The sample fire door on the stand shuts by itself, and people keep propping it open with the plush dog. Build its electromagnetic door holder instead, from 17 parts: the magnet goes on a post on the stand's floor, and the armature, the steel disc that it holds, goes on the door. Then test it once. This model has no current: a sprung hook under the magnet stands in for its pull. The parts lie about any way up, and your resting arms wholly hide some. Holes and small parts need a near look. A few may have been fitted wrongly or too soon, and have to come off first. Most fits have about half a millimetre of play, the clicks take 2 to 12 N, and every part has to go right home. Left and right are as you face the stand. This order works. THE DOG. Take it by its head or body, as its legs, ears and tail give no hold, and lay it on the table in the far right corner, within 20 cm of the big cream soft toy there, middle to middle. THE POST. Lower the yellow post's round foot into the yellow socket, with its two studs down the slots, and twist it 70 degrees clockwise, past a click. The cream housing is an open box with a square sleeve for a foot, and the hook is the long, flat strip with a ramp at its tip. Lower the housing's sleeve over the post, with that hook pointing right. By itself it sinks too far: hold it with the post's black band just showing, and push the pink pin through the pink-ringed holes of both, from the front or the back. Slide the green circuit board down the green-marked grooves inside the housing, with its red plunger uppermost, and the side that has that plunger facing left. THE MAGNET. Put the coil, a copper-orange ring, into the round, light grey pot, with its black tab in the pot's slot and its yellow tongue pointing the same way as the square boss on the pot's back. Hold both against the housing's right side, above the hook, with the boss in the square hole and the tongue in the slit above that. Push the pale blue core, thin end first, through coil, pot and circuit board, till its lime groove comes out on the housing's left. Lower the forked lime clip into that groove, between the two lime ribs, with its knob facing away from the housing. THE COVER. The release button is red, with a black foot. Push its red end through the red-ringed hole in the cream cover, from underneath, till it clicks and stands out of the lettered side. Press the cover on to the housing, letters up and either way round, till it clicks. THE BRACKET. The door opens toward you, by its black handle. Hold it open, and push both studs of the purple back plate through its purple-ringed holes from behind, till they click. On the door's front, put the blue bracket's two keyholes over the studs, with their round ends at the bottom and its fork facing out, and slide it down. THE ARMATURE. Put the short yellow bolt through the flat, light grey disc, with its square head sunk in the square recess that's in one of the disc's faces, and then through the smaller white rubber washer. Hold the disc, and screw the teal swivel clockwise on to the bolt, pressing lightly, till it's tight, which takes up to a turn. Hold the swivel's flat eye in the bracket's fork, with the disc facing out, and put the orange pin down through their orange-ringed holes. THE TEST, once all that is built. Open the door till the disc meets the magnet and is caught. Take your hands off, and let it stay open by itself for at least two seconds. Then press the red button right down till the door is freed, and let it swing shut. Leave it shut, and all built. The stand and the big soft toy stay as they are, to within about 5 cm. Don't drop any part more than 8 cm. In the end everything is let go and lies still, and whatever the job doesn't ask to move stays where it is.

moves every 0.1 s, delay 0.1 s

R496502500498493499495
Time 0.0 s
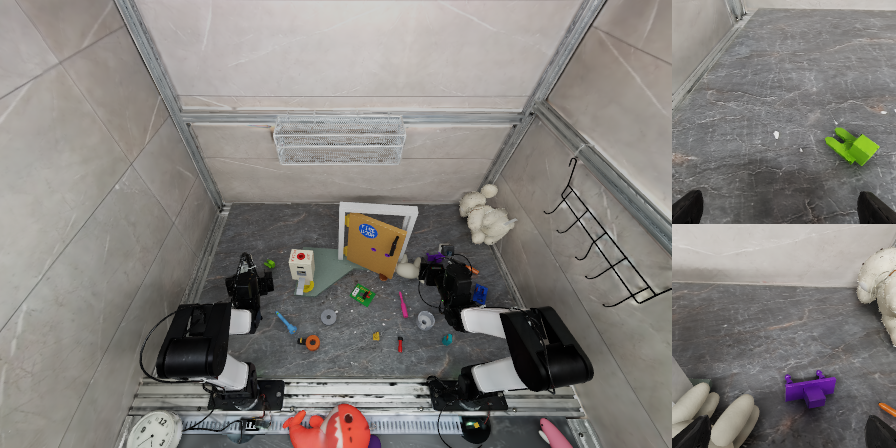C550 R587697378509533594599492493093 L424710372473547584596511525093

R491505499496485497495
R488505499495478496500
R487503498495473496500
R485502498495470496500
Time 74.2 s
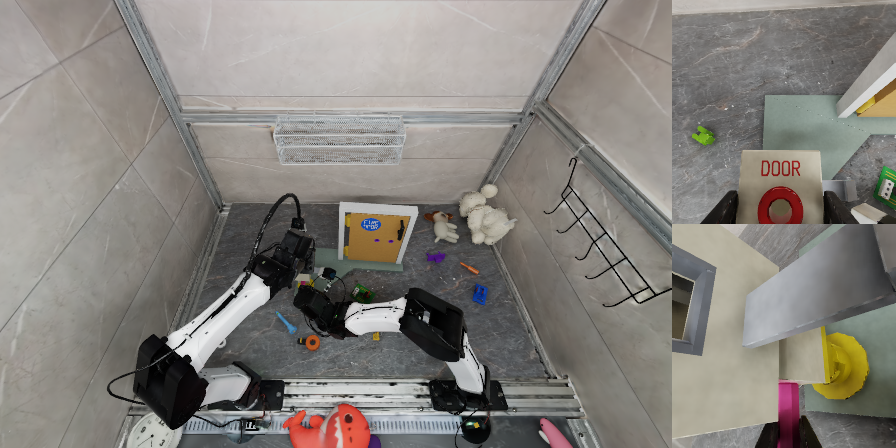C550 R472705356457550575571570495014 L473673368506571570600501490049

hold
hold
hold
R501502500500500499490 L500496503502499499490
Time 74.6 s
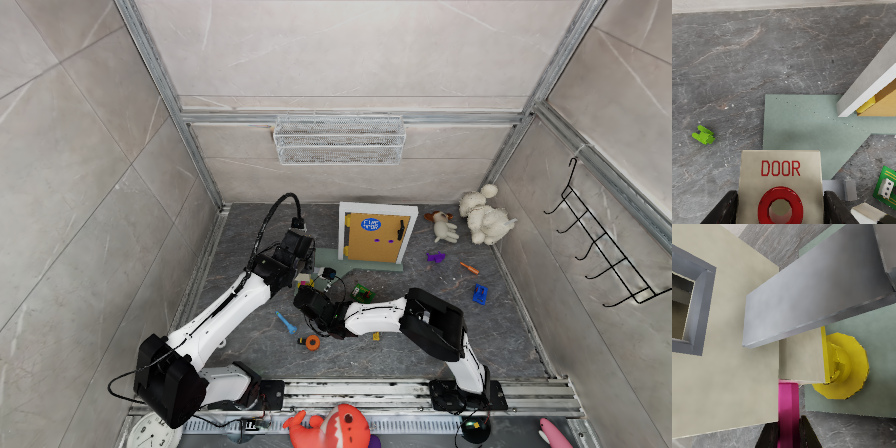C550 R472705356457550575571570495014 L473673368506571570600501490049

R502504499 L500493504504499499490
R502505499499500498490 L501490506505499498490
R502507499 L501487507506499497490
R503508498499500497490 L502484508508499497490
R504509498498500497490 L503480510509499496490
R504511498498500496490 L503477511510499496490
R504512497498500496490 L503474513512498495490
R505513497498500495490 L504471514513498494490
R505515497498499495490 L505468515514498494490
R505515497498499495490 L504468515514498494490
R505516496497499494490 L505465517515498493490
R506517496497499494490 L505463518516498493490
R506518496497499494490 L505461518517498492490
R506519496497499494490 L506459519518498492490
R507520495497499493490 L506456521519497491490
R507520495497499493490 L507455521519498491490
R507520495497499493490 L506456521519497491490
R507520495497499493490 L507455521519497491490
R507520495497499493490 L507455521519498491490
R507520495497499493490 L506455521519497491490
R507520496497499493490 L506455521519497491490
R507520495497499493490 L507456521519498491490
R507520495496499493490 L507459520518498491490
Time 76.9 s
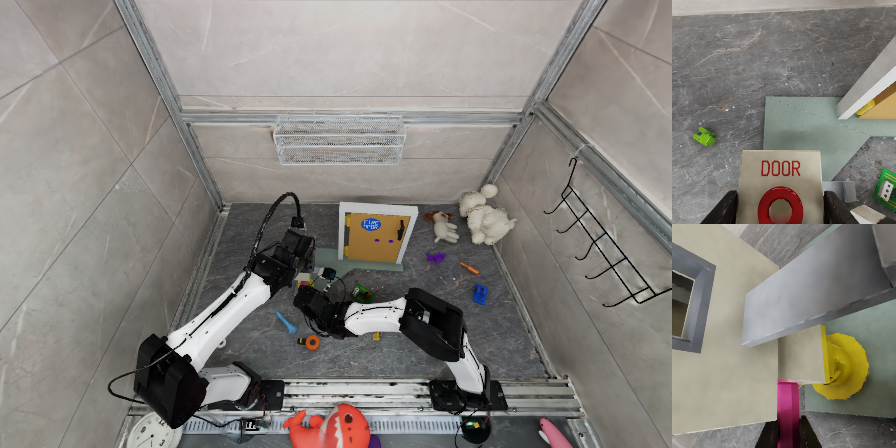C550 R472705356457549575571570495014 L473669370507568573600500491049

R507521495496499493490 L505482510510499495490
R507521495496499493490 L502518500497501501490
R507521495496499493490 L502535497490502505490
R507520495496499493490 L501535496490502505490
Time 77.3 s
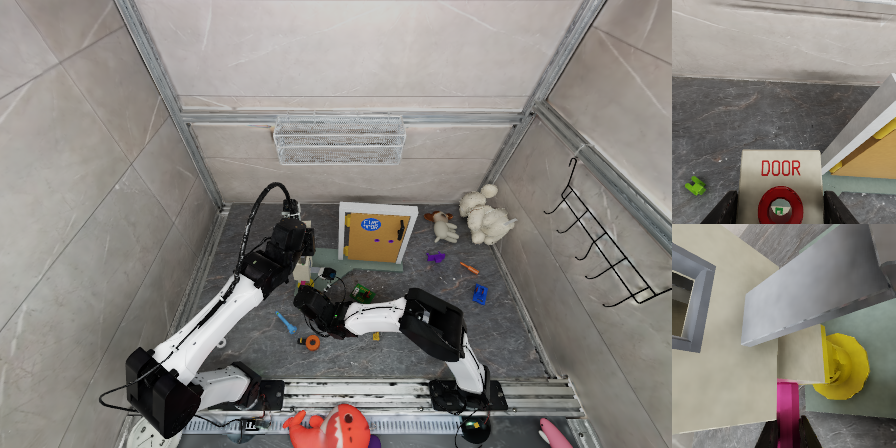C550 R472705356457549575571570495014 L475654375510550586599491493049

R507520495496499493490 L502527495492502504490
R507520495497499493490 L501516495494502502490
R507520495496499493490 L501506496496502501490
R507520495496499493490 L501503497
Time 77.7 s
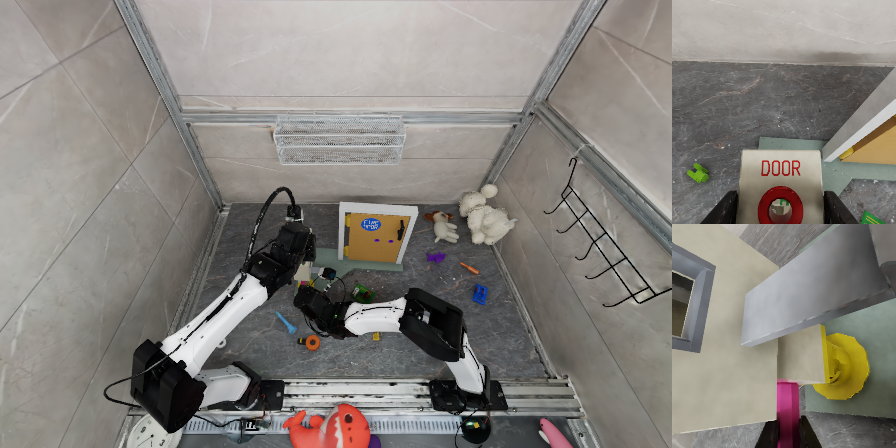C550 R472705356457549575571570495014 L475661374509556582600494493049

R507520495496499493490 L501501498
R507520495496499493490
R507520495497499493490 L501498500
R507520495496499493490 L500497501
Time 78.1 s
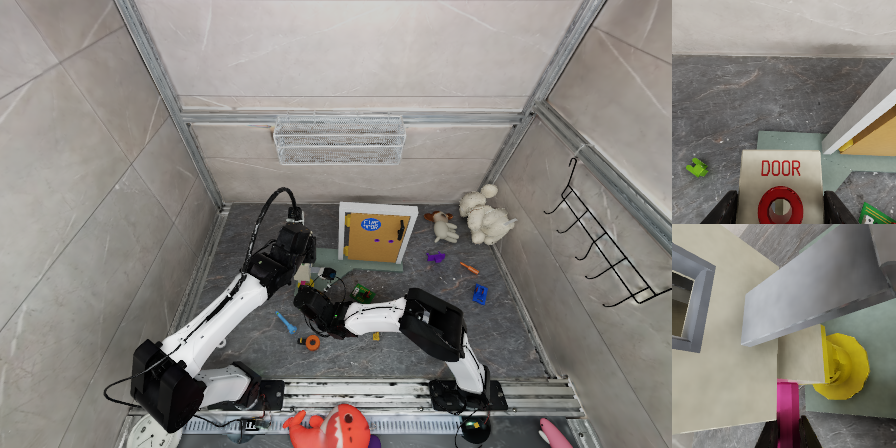C550 R472705356457549575571570495014 L475662373509558581600495492049

R507520495496499493490 L500496501
R507520495496499493490 L500496501
R507520495496499493490 L500496501
R507520495496499493490 L500496501
R507520495496499493490 L500497501
R507520495496499493490
R507520495496499493490
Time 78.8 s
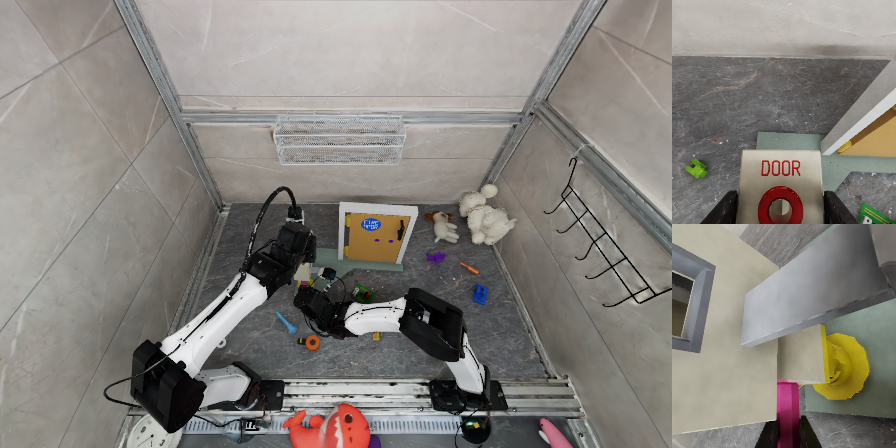C550 R472705356457549575571570495014 L475662374510558581600494492049

R507520495496499493490
R504511497498500496490
R501501500500501500490
R501501500500501500514
R501502500500501500512
R501502500500500499511
R498500496
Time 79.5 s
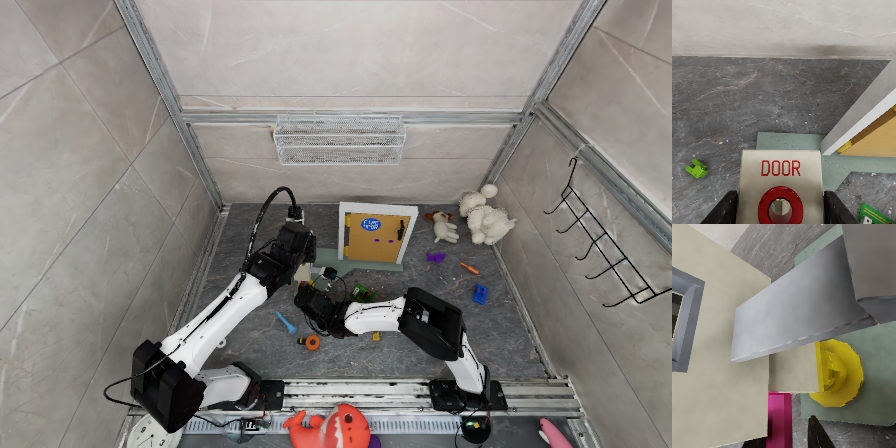C550 R473706358459549577571570493025 L475662374510558581600494492049

R496499492
R496499492
R496499492
R496499493
R497499494
R498499495
R498499495
R498499495
R498499495
R499499496
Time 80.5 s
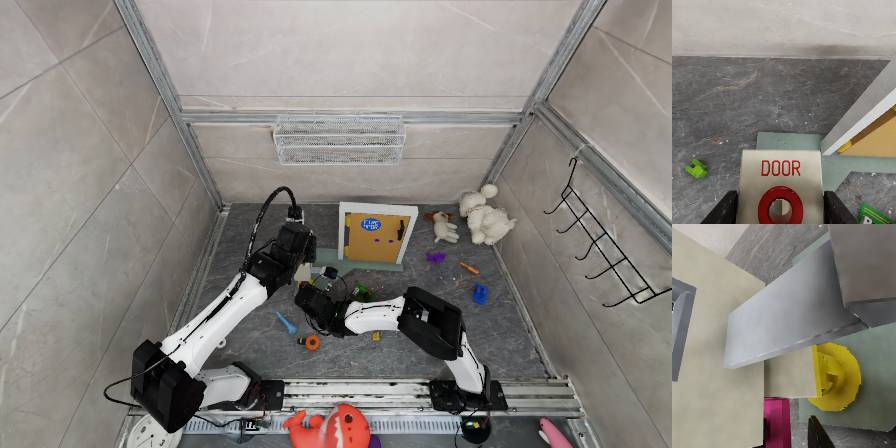C550 R473706358459549577571570493025 L475662374510558581600494492049

R499498497
R500497499
R501497500
R501497500
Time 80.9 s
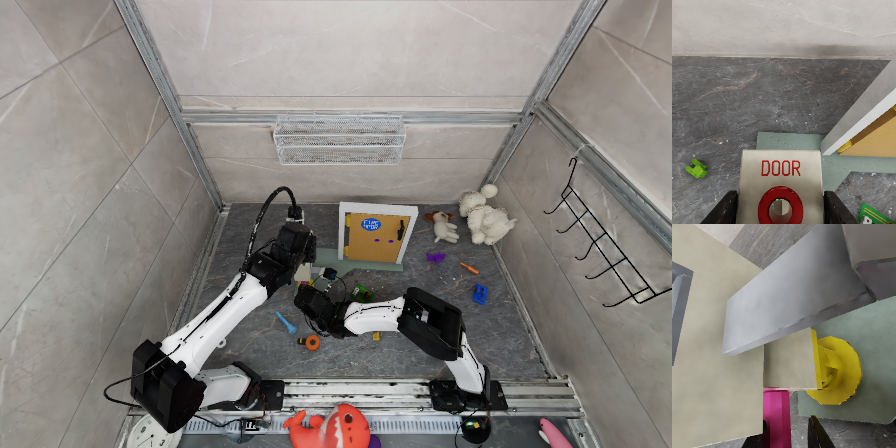C550 R473707357458550576572569494025 L475662374510558581600494492049

R501497500
R501497500
R501497500
R501497501
R500497501
R500498501
R500498501
R500498501
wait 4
R502492493501502502500 L490508493496501501490
R504485485501503504500 L479516486492503502490
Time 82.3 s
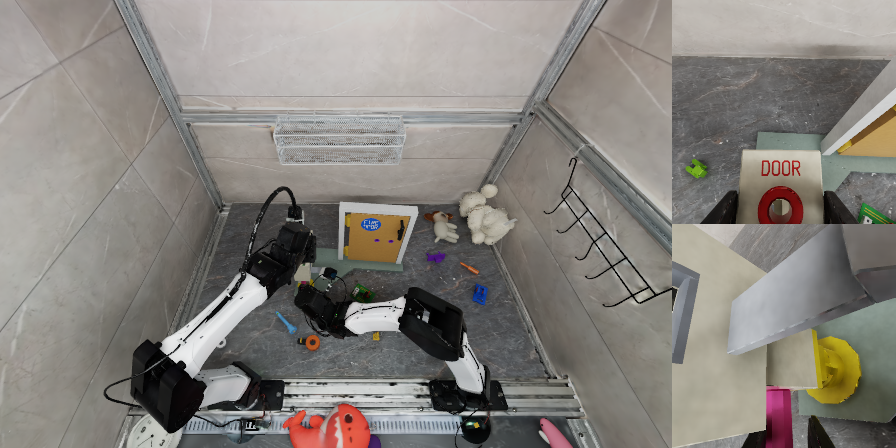C550 R473706357458550576572569494025 L475662374510558581600494492049

R507479479502502504500 L466518485493503502490
R510476479503502503500 L460519483495503501490
R510483487503502502500 L472516485497504500490
R514483490506498500540 L478521487498504500490
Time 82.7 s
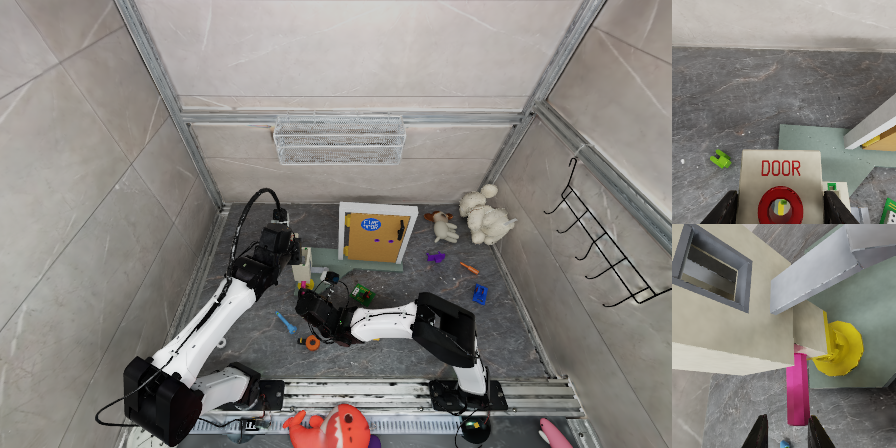C550 R474700350455547576570572497025 L463664372506561579600496496049

R517482490510494498540 L480527489499504499490
R515481490511492498536 L480528491500503499490
R517473493514491499516 L480528493501503499490
R521470496516490499509 L483526496503504498490
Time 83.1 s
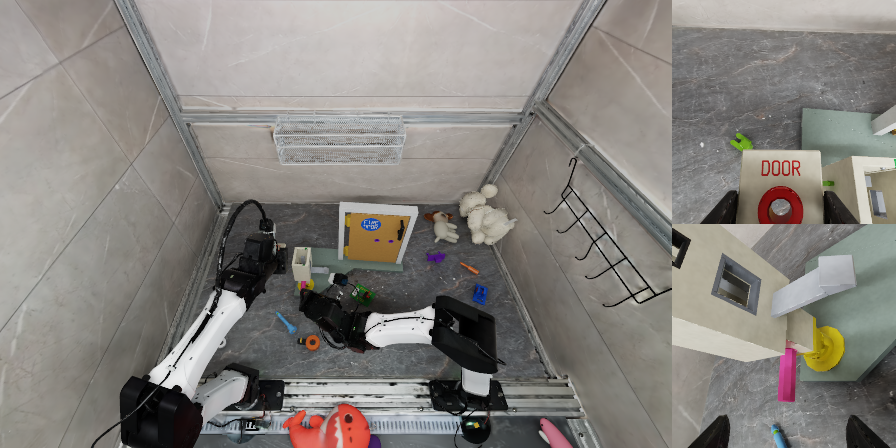C550 R481695346453544576572569505075 L453673369504564577600497497049

R525475497515490498500 L485526497504503498490
R526475496515489497500 L485529497504503499490
R526475495515489497500 L487530498504504499490
R525478494514489496500 L487528498505503499490
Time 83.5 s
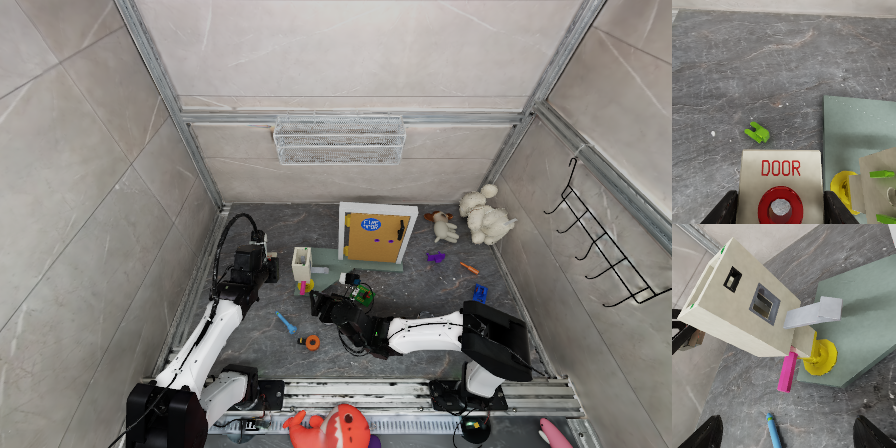C550 R491689343446536576573565522079 L445684367503565576600498498049

R523479493514488496500 L488529499504503499490
R523481492514488495500 L490530500505503499490
R524483492514488495500 L490532500504503499490
R526486490514487493500 L489537499503503499490
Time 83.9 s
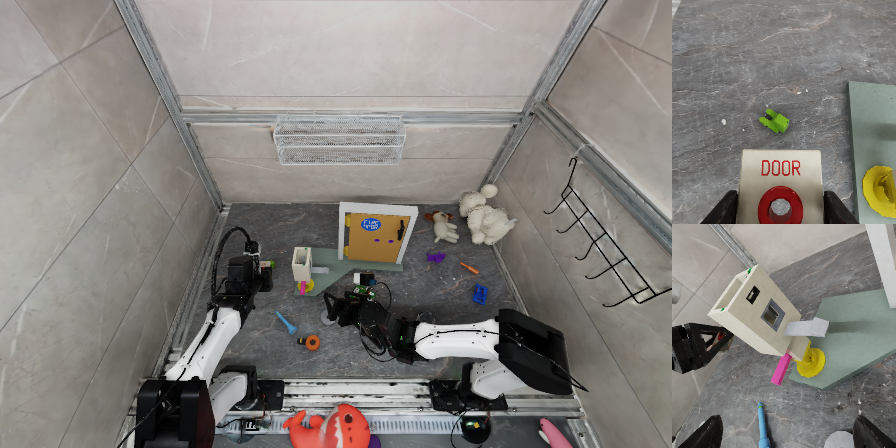C550 R501683340439529574573557538079 L438695366500564576600499500049

R528487489514486492500 L490537499503502499490
R524491489512486492500 L492531500505502499490
R525491487512485491500 L496528499504502499490
R527494485512483489500 L497526499503501499490
